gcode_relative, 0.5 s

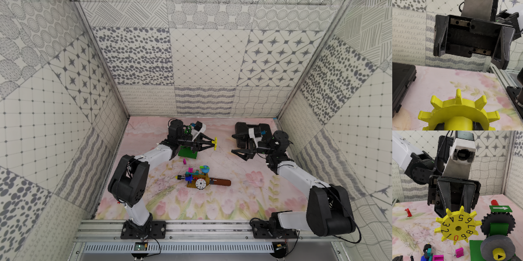R 303 -113 286, 17 99 0, 99 -17 -1, 79. L 322 -9 261, -8 -100 -5, -98 7 16, 24. Camera -116 76 888, 64 -1 -77, 0 -100 2

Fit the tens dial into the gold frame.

T1 G91 G1 X0.0 Y0.0 Z0.0 A0.0 B0.0 C0.0 S79.9
T2 G91 G1 X2.5 Y-6.7 Z2.8 A-0.7 B-1.1 C-1.5 S0.0
